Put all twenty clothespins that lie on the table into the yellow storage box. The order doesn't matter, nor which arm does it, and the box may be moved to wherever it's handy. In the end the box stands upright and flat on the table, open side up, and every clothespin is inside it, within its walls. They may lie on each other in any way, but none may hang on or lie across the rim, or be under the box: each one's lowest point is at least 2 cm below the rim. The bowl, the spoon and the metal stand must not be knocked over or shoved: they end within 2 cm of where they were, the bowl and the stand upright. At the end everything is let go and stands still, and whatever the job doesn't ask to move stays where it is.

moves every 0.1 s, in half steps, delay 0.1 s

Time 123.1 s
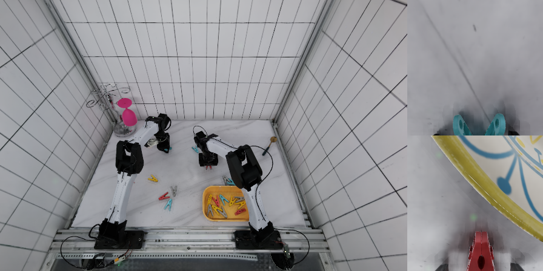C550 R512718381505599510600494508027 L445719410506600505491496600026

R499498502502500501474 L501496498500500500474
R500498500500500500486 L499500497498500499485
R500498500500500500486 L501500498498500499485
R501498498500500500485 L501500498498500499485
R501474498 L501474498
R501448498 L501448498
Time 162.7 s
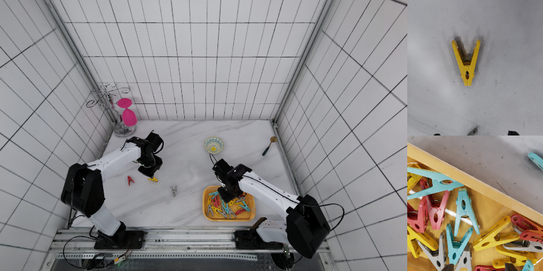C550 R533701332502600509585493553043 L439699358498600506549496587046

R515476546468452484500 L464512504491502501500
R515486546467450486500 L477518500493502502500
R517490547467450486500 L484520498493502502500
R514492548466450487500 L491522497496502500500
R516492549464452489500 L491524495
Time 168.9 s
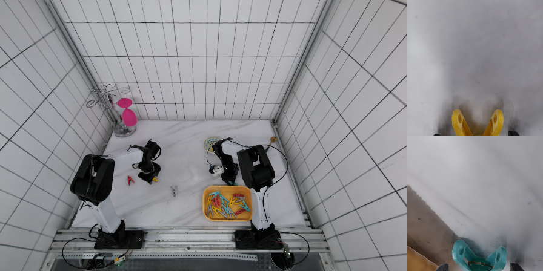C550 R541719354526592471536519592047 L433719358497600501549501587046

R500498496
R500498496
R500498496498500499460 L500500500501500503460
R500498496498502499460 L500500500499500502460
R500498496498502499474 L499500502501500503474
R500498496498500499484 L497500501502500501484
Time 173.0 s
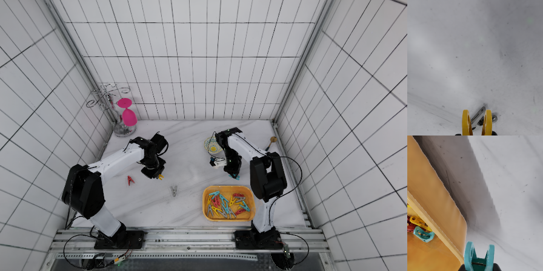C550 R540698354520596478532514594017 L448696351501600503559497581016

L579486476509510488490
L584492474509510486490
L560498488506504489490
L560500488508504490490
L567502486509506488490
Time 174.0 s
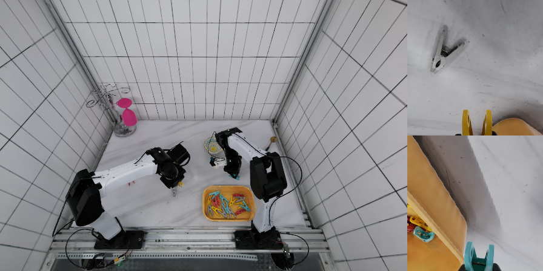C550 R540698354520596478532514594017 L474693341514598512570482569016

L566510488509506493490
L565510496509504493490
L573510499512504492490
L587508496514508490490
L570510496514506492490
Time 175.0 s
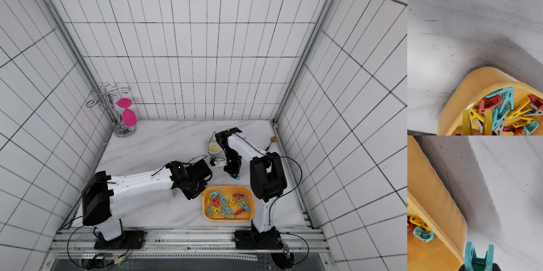C550 R540698354520596478532514594017 L500693330527594519577467554016

L577508499516506491490
L592510494519508490490
L572510497514506492490
L571520499514506490490
L575528500516506491490
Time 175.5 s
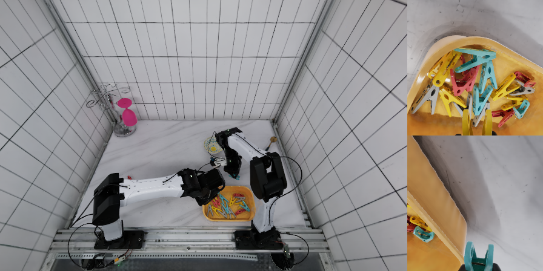C550 R540698354520596478532514594017 L514693324533592523579460546016

L589536497519508490490
L595548490521510489490
L593554490522510487490
L570542502519506488490
L553546513519506488490
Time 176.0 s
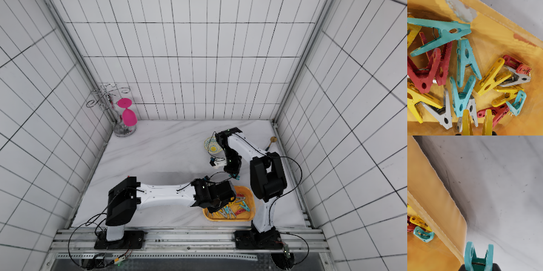C550 R540698354520596478532514594017 L526700320538588527581454537016

L539550516519506488490
L526564516519508490490
L515580512517508495490
L513566511514506497490
L514546514512504496490
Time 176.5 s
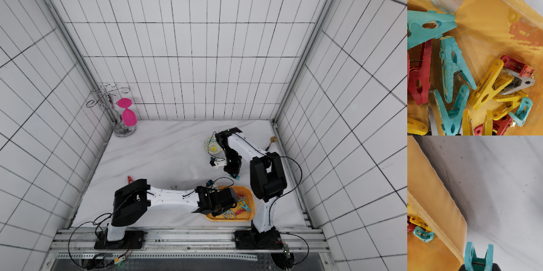C550 R540698354520596478532514594017 L530710320543584532580448531016

L514528514510502495517
L511524510508502496517
L505526508506502500514
L501528509506502502500
L499504508505502504500
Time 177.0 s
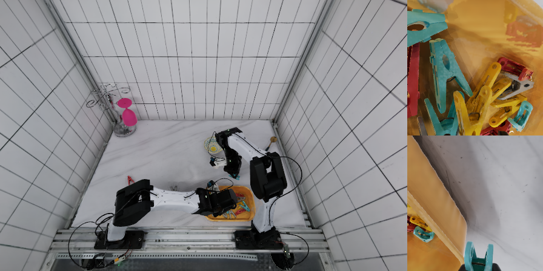C550 R540698354520596478532514594017 L532709321547582533578444529031

L499478508505502504500
L488450510502500505500
L480422514500498504500
L475402516501498503500
L458402516499498502515
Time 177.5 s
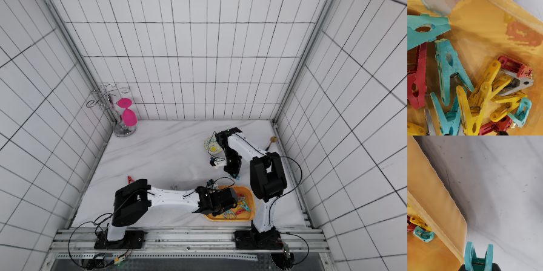C550 R540698354520596478532514594017 L531705320544584532580447529031

L440418523497498503515
L424452527495498509508
L420478526492498510500
R489496477506512500490 L411502520491500514500
R479490452511524500490 L406510518489500513500
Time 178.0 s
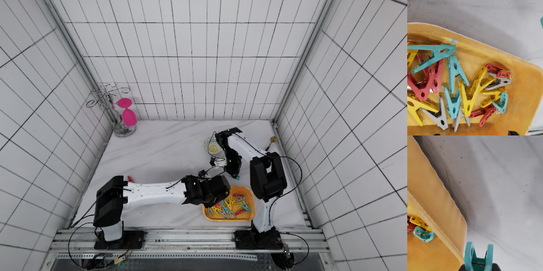C550 R540698354520596478533514593017 L520692325542585533580449532046

R478486445513526500490 L422506514490502509500
R471482440518534503490 L431500513492502505500
R468488441522542504490 L438498513493502506500
R469502433520548503490 L431502515493502506500
R465508434522550504490 L425504517493502508500
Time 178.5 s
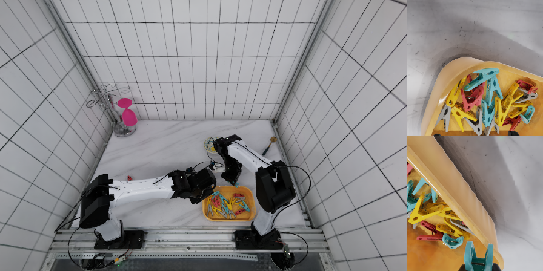C550 R538697343518597482548507587017 L505693329535589529582456536046

R467514445521550506490 L431502515492502505500
R470518455521548506490 L438502511492502505500
R475534469521550508490 L436504511492502505500
R477548476523552508490 L432506511491502507500
R481564489523554508490 L420506513491502507500
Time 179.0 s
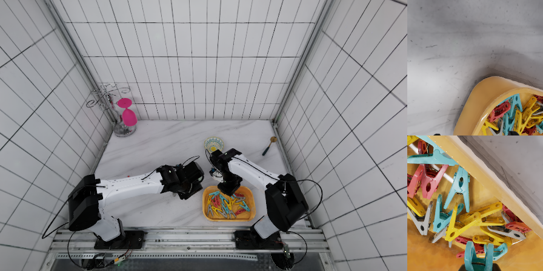C550 R535702331514598488572498569017 L491694333530592526583461540046

R482570502524554511490 L413506515491502507500
R482558513521542512490 L426506509493502508500
R481540516519530511490 L443504504493504506500
R480518520517518511517 L440506506492504505500
R484508515514510509517 L423508512491502507500
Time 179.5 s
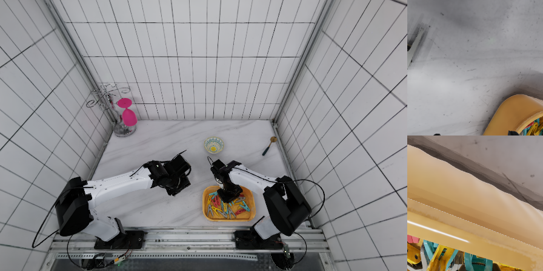C550 R535712329511599492586494551018 L479694336526594523584466542046

R488504508510504508514 L409508515490500509500
R492502504507502505500 L431506507491504507500
R493476502505502504500 L440506501491506507500
R491452501 L440508501491506507500
R471432504 L435508504491504507500
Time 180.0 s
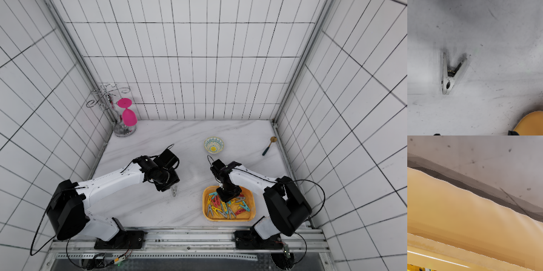C550 R534712331509600495588494548033 L465695340521596520584472546046

R452420510503504503500 L437508504492502505500
R447428506 L449506500492504504500
R444446501498510499515 L437508502492504505500
R443464498495512496515 L425508506491502507500
R431478502495514496508 L413508510490502509500
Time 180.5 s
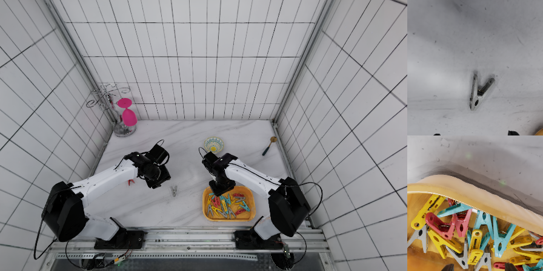C550 R522698334505600499589496546047 L452696345517597517584477549046

R423486508499516497500 L409508509488502508500
R419494511500516500500 L409508509488504508500
R442496506500514500500 L437506502492506505500
R441496510500514500500 L438506505491508507500
R434496512502514501500 L434506510489506507500
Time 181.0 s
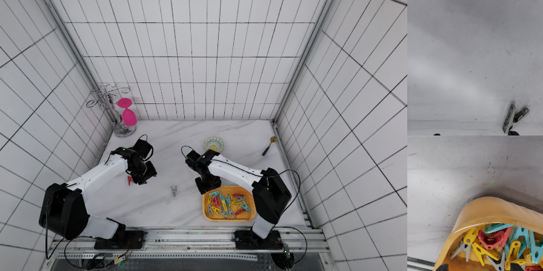C550 R509697336506600499591495541047 L437697348511598514583483553046

R417496516502514501500 L417508516488504508500
R436498511502512501500 L435504514492504505500
R439500509500512500500 L438502513493506506500
R436500511501512498500 L431502515493504508500
R420502515502512501500 L415504522492502510500
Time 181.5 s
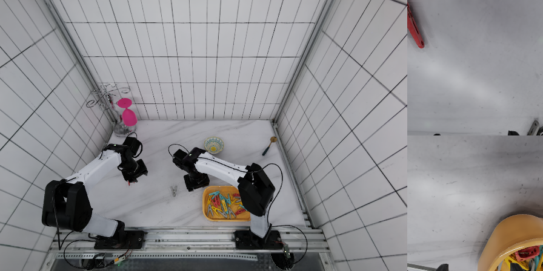C550 R495697339505600499594495534047 L424698351508599509584488554046

R439504509500510500500 L430504517492502510500
R442506506501512498500 L436504512492504510500
R437504509501514498500 L436502512492504510500
R439504509501510498500 L442502513493502508500
R434510510501510498500 L445510511493502508500
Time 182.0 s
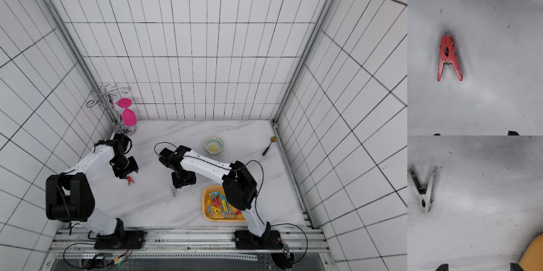C550 R481697342503600500596497528047 L410699355503600506583494556046

R442510508500512496500 L455516507493504506500
R450506507501510496500 L464514504493502506500
R461510502501508496500 L475516505
R473510498500506496500 L483516506
R475514504500506496500 L486520508
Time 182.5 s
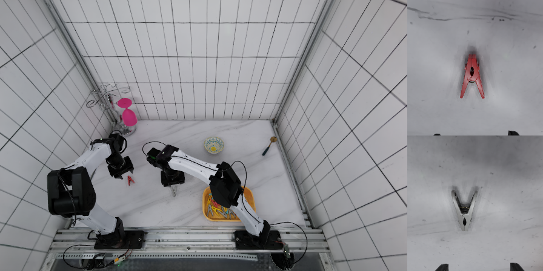C550 R469698344502600501597497523047 L404701355500600503583499555046

R477520504501506496500 L487522506
R487526500500504496500 L489528500
R492526497 L491530497
R494524498 L491530495
R494526500 L491528497
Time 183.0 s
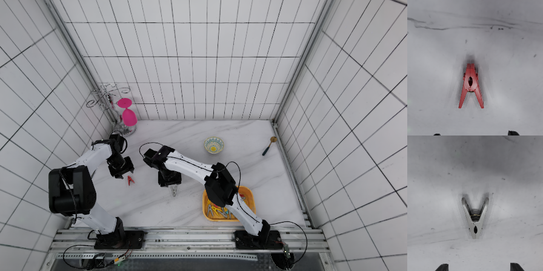C550 R466701344503600500598497520047 L404704357499600504584498555046

R496530500 L491522497
R496534499 L491518497
R496534499 L491514497
R496532499 L491512495
R496526499 L492512493
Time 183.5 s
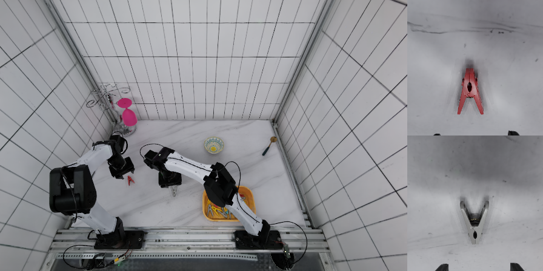C550 R466704344504600500598496520047 L404705357499600505584498555046

R496522499 L492512493
R496518499 L494512493
R496516499 L495508496
R499516497
R499516497
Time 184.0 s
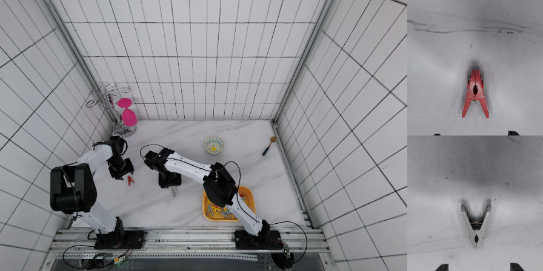C550 R466705344504600500598497520047 L402707356499600503583500555046

R500510500
R501506503
R501500503
hold
hold
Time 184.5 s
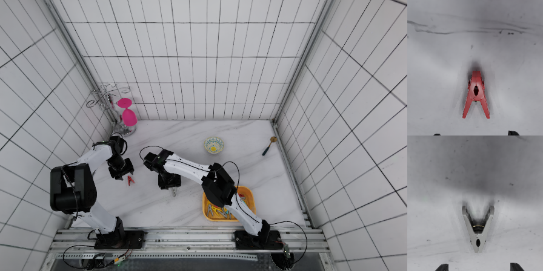C550 R465707344504600500598496520047 L402707356499600503584500555046

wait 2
R501512503 L502514501
R501526503 L502528501
R500534500 L503536499
R497534503 L501536503
R494528504 L500528506
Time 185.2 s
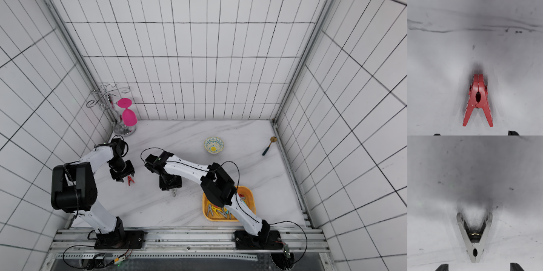C550 R466711343506600500598495520047 L403712355499600501584500555046

R494526504 L500522511
R495524502 L499520508
R497522503 L500518506
R497522503 L500518504
R497522501 L500516504
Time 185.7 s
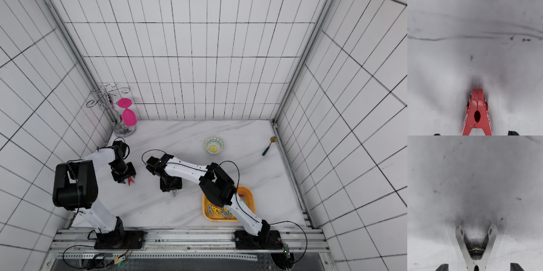C550 R466715344505600501598495520047 L403716356499600502584500555046

R497522501 L500516506
R499522502 L500518504
R499516502 L499512504
R500512500 L499506502
R500506500
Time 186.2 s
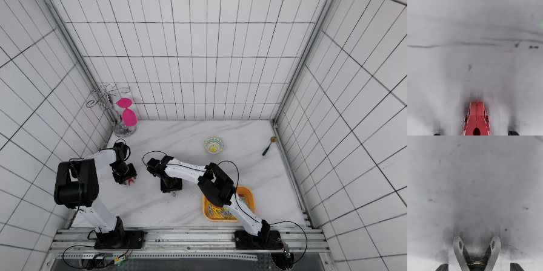C550 R466718344504600501598495520047 L403719356499600502584500555046

R500506500
hold
hold
hold
hold
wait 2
